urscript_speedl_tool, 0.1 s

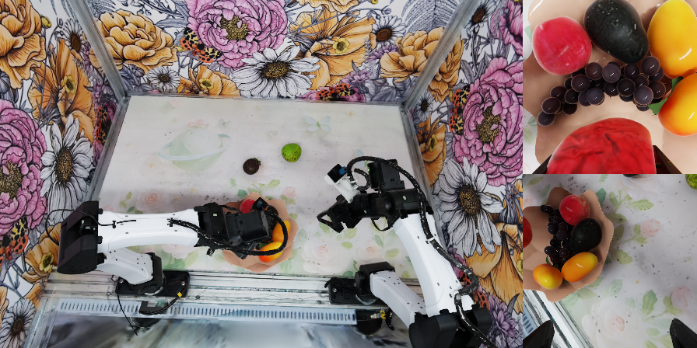R 207 789 363, -56 78 28, 68 24 69, 91. L -34 861 313, 19 92 34, 75 9 -66, 67. Camera 982, 2 86 51, 100 -2 0

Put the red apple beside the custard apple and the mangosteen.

speedl(in_tool([0.000, 0.000, 0.000, 0.00, 0.00, 0.00]), a=5) # right
rq_move(6) # right
speedl(in_tool([-0.004, 0.000, 0.002, -0.04, -0.04, 0.02]), a=5) # left
rq_move(129) # left
